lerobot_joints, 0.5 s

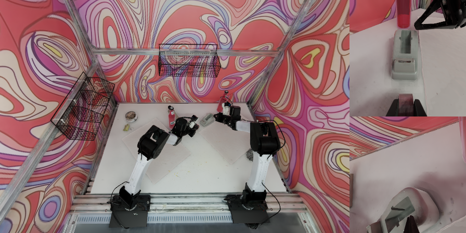R joints 0 123 74 13 -27 21, 549 -227 66, 72 45 -53, 13 -83 -54, 0. L joints -36 135 76 39 15 6, 469 -81 52, 58 -74 -33, -78 -62 0, 16. Camera -130 82 883, 64 -1 -77, -1 -100 1
{"right_j1.pos": 0.2, "right_j2.pos": 123.2, "right_j3.pos": 73.9, "right_j4.pos": 12.8, "right_j5.pos": -26.6, "right_j6.pos": 20.9, "right_grip.pos": 0, "left_j1.pos": -36.0, "left_j2.pos": 134.8, "left_j3.pos": 76.1, "left_j4.pos": 38.6, "left_j5.pos": 15.2, "left_j6.pos": 6.1, "left_grip.pos": 17}

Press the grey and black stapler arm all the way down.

{"right_j1.pos": 0.2, "right_j2.pos": 122.1, "right_j3.pos": 74.6, "right_j4.pos": 17.3, "right_j5.pos": -27.2, "right_j6.pos": 21.1, "right_grip.pos": 0, "left_j1.pos": -35.3, "left_j2.pos": 135.5, "left_j3.pos": 75.6, "left_j4.pos": 40.0, "left_j5.pos": 16.3, "left_j6.pos": 6.5, "left_grip.pos": 41}
